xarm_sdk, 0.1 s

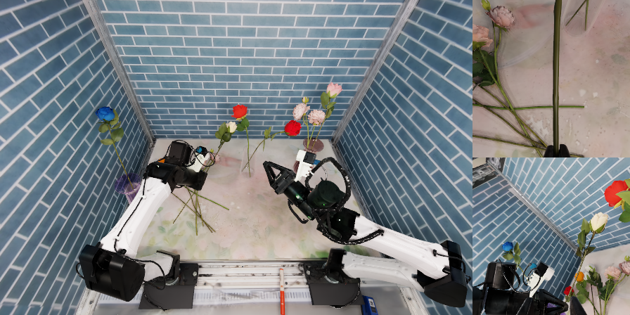R 230 -42 401, 78 61 12, 50 -50 -71, 28. L 291 192 237, 46 -35 -82, -48 -87 10, 4. Camera -145 73 876, 65 -2 -76, -1 -100 1
right.set_servo_cartesian([229.7, -41.5, 400.6, -80.6, -44.2, -58.4])
right.set_gripper_position(260)
left.set_servo_cartesian([290.8, 192.3, 236.8, 172.7, -34.4, -24.5])
left.set_gripper_position(37)

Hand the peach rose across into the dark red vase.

right.set_servo_cartesian([229.6, -45.0, 413.9, -78.6, -43.5, -60.5])
left.set_servo_cartesian([281.7, 167.6, 274.2, 171.0, -40.2, -27.9])
left.set_gripper_position(0)
